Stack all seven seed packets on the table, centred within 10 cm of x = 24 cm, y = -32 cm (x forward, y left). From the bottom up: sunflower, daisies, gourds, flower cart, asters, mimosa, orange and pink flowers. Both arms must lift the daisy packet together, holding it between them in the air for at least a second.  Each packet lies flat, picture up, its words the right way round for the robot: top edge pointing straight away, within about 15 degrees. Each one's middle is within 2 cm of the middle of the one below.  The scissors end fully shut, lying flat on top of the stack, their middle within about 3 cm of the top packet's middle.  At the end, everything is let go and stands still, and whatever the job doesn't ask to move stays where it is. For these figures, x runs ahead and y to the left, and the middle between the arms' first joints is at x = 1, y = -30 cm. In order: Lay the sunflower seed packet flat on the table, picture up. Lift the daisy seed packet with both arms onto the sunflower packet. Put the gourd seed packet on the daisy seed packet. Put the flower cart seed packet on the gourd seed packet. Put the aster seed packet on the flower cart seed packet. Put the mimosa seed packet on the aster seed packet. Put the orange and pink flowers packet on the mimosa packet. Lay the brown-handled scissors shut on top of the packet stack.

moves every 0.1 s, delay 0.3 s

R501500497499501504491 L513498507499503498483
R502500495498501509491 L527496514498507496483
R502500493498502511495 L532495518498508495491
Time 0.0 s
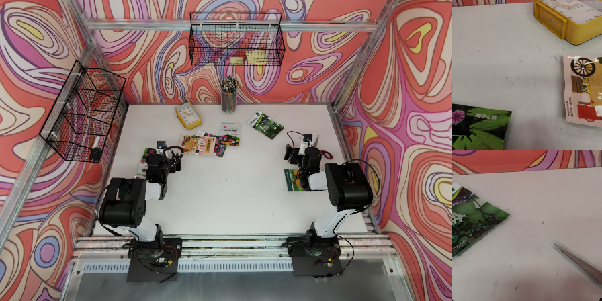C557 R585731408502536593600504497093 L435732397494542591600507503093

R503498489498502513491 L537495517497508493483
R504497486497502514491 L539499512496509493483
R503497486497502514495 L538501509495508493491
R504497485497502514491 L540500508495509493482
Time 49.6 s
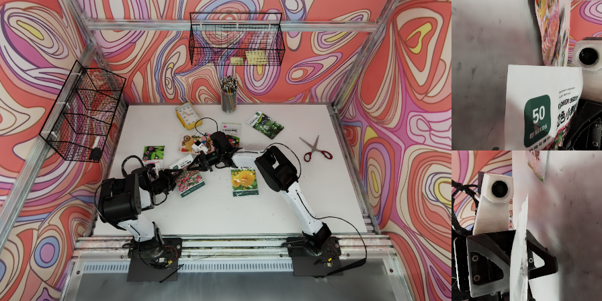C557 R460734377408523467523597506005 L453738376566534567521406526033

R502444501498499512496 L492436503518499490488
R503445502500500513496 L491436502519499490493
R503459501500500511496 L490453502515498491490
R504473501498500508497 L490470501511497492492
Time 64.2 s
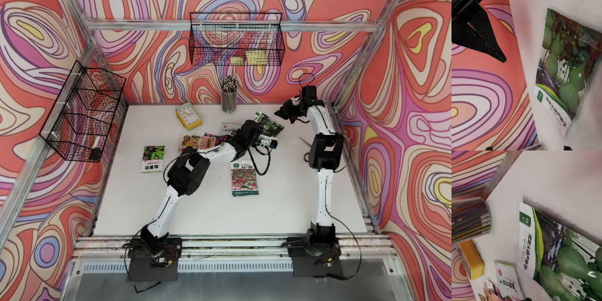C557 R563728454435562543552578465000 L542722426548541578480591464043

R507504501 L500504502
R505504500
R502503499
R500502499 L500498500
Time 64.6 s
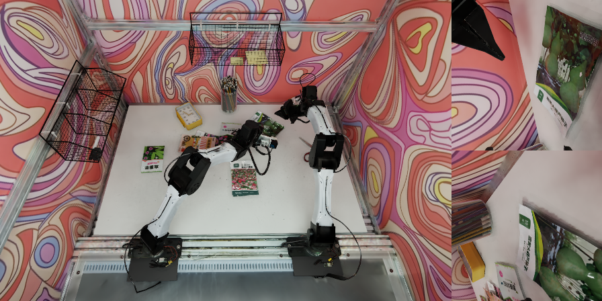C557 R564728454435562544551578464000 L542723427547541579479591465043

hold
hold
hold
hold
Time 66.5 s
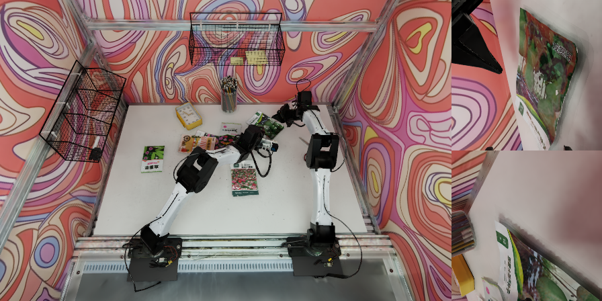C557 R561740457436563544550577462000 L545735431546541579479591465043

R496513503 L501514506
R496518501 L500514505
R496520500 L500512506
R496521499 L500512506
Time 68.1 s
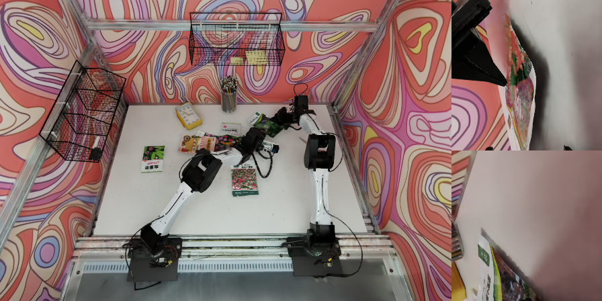C557 R560746459436562546550579464000 L548742434547540579479592466043

R498507497497499500500 L499504499
R498507497497499500500 L499504499
R499507496497500500500 L499504499
R499507495497500500500 L499504499
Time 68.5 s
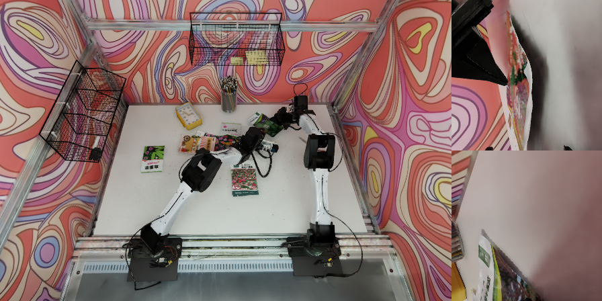C557 R560746459436561546550579464000 L547742434547540579480592466043

R500507494497500500500 L499504499
R500506495497500500500 L499504499
R500506495497500499500 L499503499
R500505495497500499500 L499504499
R500505495497500499500 L499503499
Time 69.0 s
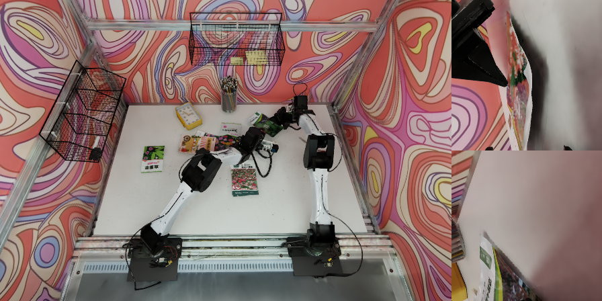C557 R560746460435561546550580465000 L547742434547540579480592466043

R500505495497500499500 L499503499
R500505496497500499500 L499503499
R500505496 L499503499
R500505496 L499503499
R500505496 L499503499
R500505496 L499503499
R500505496 L499503499
R500505496 L499503499
R500505496 L499499499
R500505496 L499494499
R500505496 L502496504
R500505496 L505497509
R500505496 L509497517
R500505496 L511497522
R501500496 L511497523
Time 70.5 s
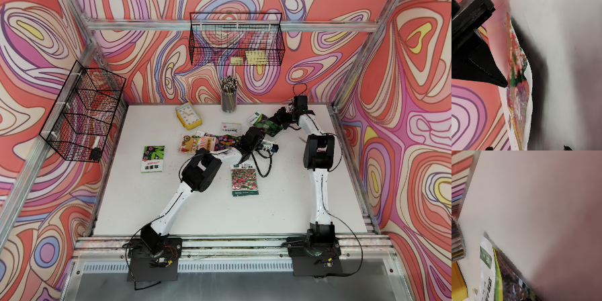C557 R560746460435560546549580465000 L548742435547540579479592465043

R500497496 L511498521
R502490495 L507494513502501499493
R503483494 L504490505504501498493
R506474494 L502488499505501497460
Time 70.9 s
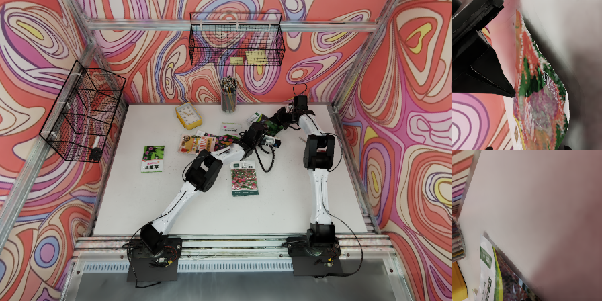C557 R559746460435560546549580465000 L551742442546540579480592466043

R509466494 L502486499506501496463
R512458495 L502481499506500495485
R514454495 L498490495502499496495
R516448498505500501500 L498485495500499496495
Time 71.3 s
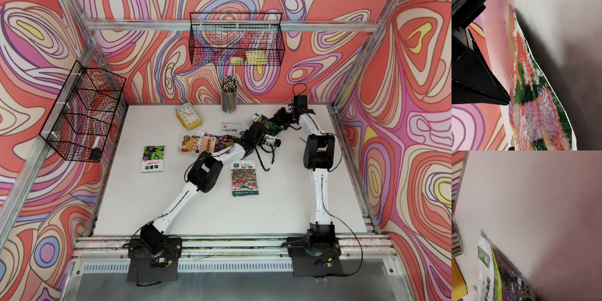C557 R559746458436563543550578462000 L552744444546538580479592468011

R517443502508500501500 L499481496498499497500
R516424503516501497514 L493460494495493493496
R515424507518501497509 L493460494495493493496
R514428512519501497507 L494462495495494493496
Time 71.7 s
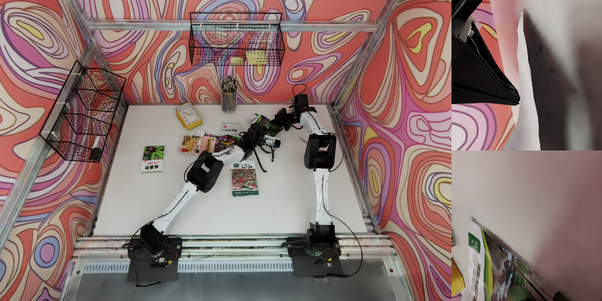C557 R560745453436567537551573455000 L552743444548533581480594473005

R514416516526502494500 L492445494495490489496
R513425517524501495508 L494448495497492489496
R512425520524501497508 L496450496499493491496
R511426528526501499505 L501455498502496492496
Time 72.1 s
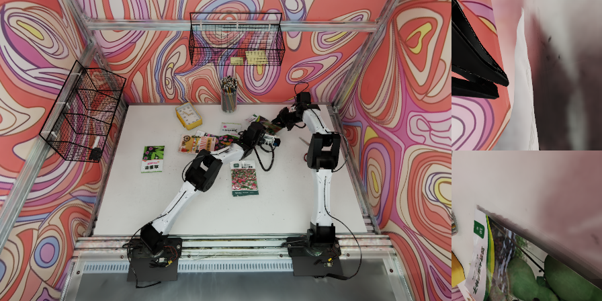C557 R561739448439571536554570454010 L550740442545537581483593467005

R510433527524501500500 L503459499504497493496
R510434527523500501500 L504457500505498493496
R509434527523500501500 L504457500505498493496
R508422519529500496500 L494444495502493489496
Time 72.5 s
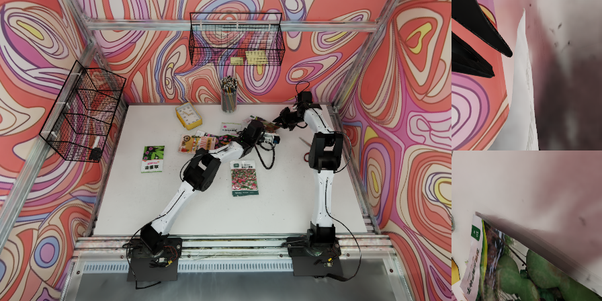C557 R563737446442573537557568454017 L547738441542541581486591461005

R509418508532501491500 L483434490499488485496
R508426493530503487509 L472432485496484482496
R506441488528504485509 L468436483495483481496
R504461486523504485513 L468451482493483483496
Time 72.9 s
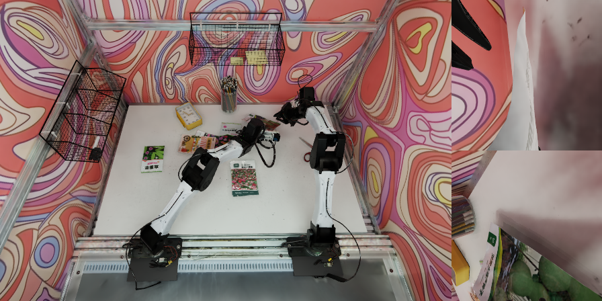C557 R563726448443569545558572463017 L545732441540540582492591459005

R498473485520504486509 L469466482492484485496
R496478488517503488505 L473478485492486488496
R495477486517504489510 L472482484491487489496
R495473484518504489509 L471480483491487489496
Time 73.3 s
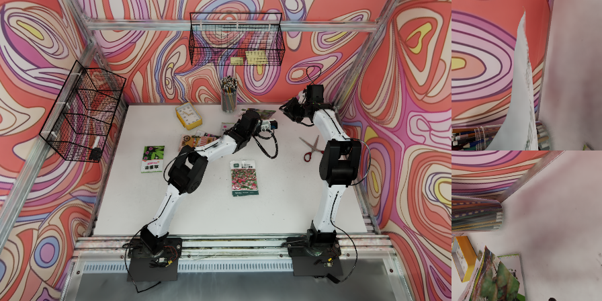C557 R566708440454564561567571477032 L535711435533538587515588456005

R494474484517504490505 L473479483493488490496
R491472482517504490509 L473475482493487489496
R490473481518505489509 L472474482493486488496
R491479483515505490505 L475481484493487490496
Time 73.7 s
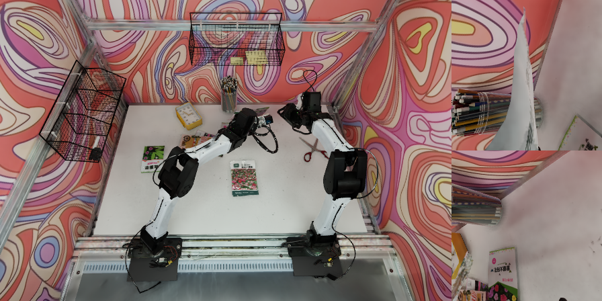C557 R563704430462562568574565483043 L527705429526543587531581451005

R489480481516505490500 L474483483492487490496
R489479481517506490500 L473485483492487490496
R489483481515506490500 L475489484492488491496
R487480481516507490500 L474487484492487490496
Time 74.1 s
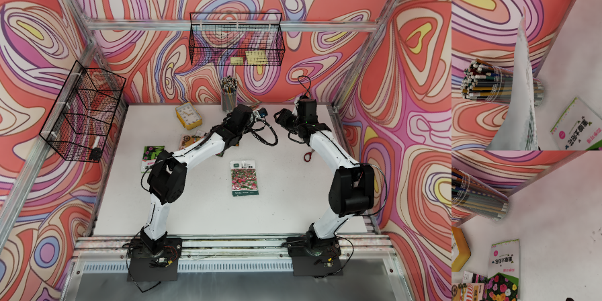C557 R559698420469558575581558489051 L519695423520545587546574451005

R485479482517508490500 L474487484491486490496
R487483482516507491500 L476488486492487491496
R485484482516508492500 L477486487492486490496
R484484482517509492500 L478482488493485489496
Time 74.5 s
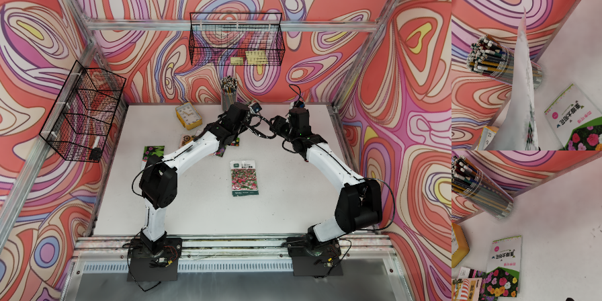C557 R553695410476553581586550494051 L512690418515550585559564452005

R483485483516508493500 L480480490494486489496
R481485482516508493500 L480480490494486489496
R481484483517509493500 L481483489494486489496
R481485483517508494500 L482485490494486490496
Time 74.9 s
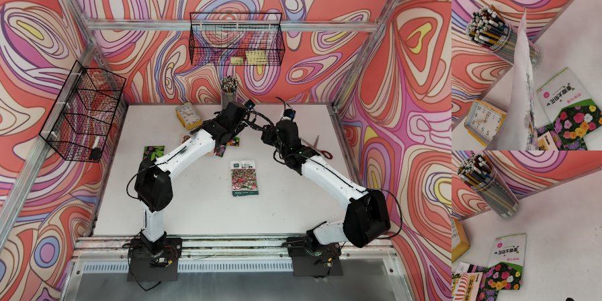C557 R544693401482546587591541498051 L507688413510557582571554454005

R479488483517508494500 L484488490494486490496
R479489483517509495500 L485489491493485490496
R478489484516508496500 L487491492494486490496
R475494485515508495500 L489495492493486490496
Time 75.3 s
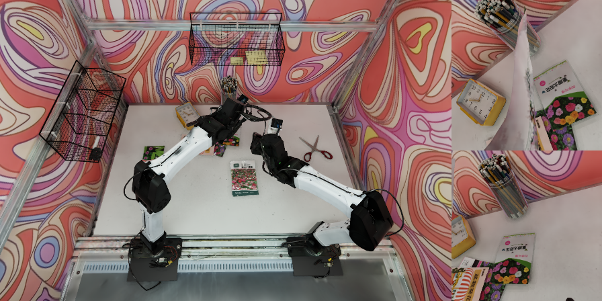C557 R535691392486537592595531502051 L503683409506562579582542460005

R474500486515508494500 L491502493492485490496
R475503487513507495500 L493504494492487491496
R474505486514507495500 L497509496491486491496
R473504486515507495500 L499517496489486491496
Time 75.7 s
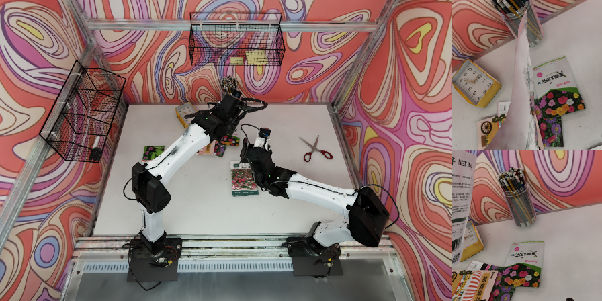C557 R525689385489525596597523505051 L500680405503566575590530470005

R477504488513506497500 L502520498490488492496
R479512490511505496500 L503525498489489493496
R481517491509504496500 L504527499489489492496
R479524491508503495500 L506526500490489492496
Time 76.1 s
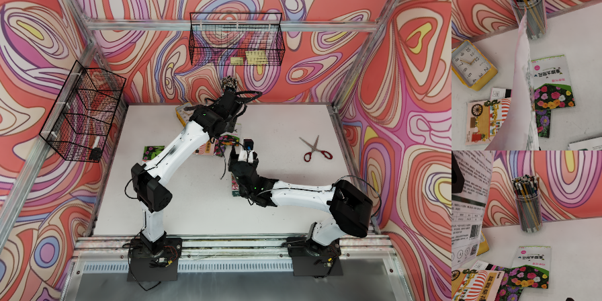C557 R514692379492515599599513506052 L498678403501569572597517482005

R485520492506502496500 L505523501492492494496
R491518495506502498500 L505524502493493495496
R496516497506503500500 L505525503494494496496
R495519497506503500500 L504528504494495497496
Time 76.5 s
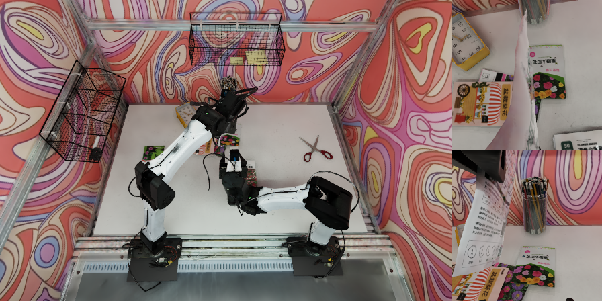C557 R506698376493508599600503507052 L498682401500575566599507492005

R495521496505502499500 L504531504494496498496
R496516496505502500500 L504528505495496498496
R498512497504502501500 L504523506496497498496
R499511497503502502500 L504519507497497498496
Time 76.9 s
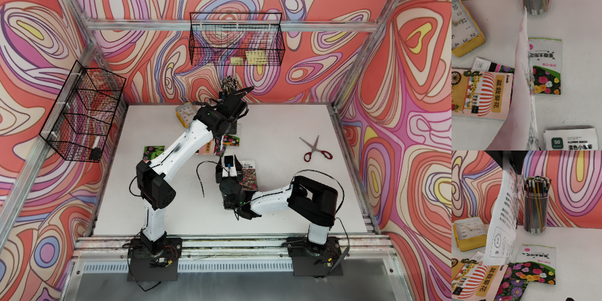C557 R504703375494504600600497506052 L499686400500578563600501498005

R499512497503501502500 L504519507497498499496
R498513497503501501500 L503520507497498500496
R498515497 L503521507497498500496
R499513497 L502520507497499500496
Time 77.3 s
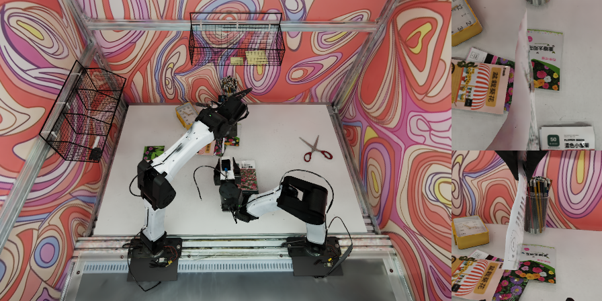C557 R502706375495501600600495505052 L499689400501579561600498502005

R500509497 L502518507
R501507497 L502515507
R501508497 L502512507
R500508498 L502512507
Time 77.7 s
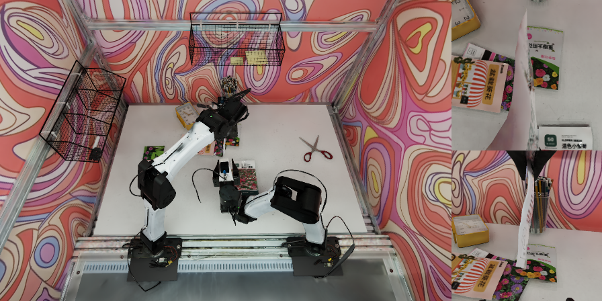C557 R502708375495499600600493505052 L500691400501580560600496504005

R501508498 L502512507
R501505499 L501512506
R501502499 L502510504
L501504502
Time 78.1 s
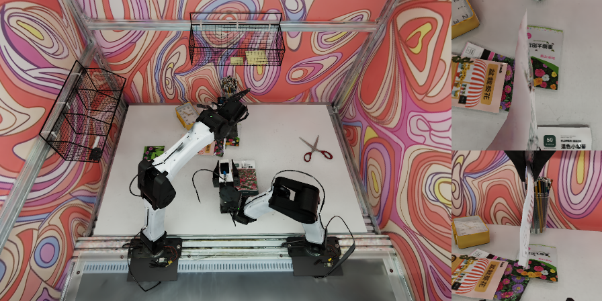C557 R502709374496499600600495504052 L500692400501580560600496504005

hold
hold
hold
R499500515
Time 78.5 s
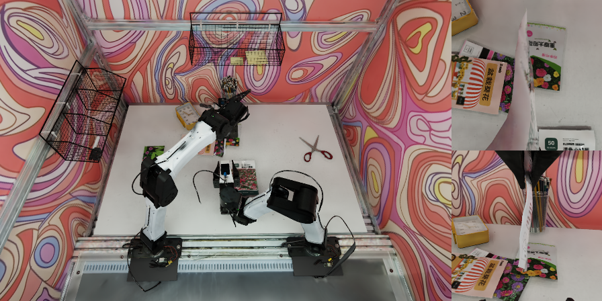C557 R502710374496498600600496504052 L500695401500581558600497504005

R499500530
R497499534
R496497537500499500491
R493496533500498500491
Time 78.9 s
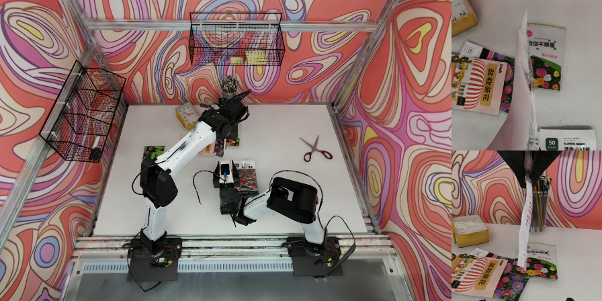C557 R502710375496498600600495504052 L500695401500581558600497504005

R492497523500497500460
R493497515500497499460
R494497507500498499475
R496497506
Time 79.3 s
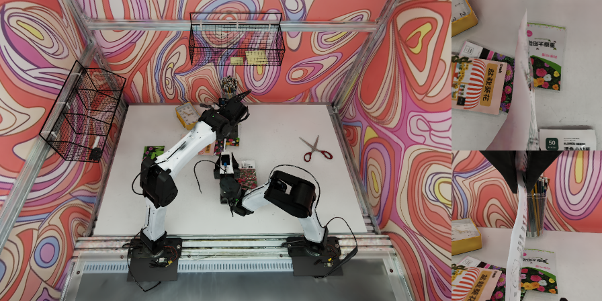C557 R502711385498498600600495502034 L500695401500581558600497504005

R497497506
R498497506
R498497505
R499498504 L500500499500499501526
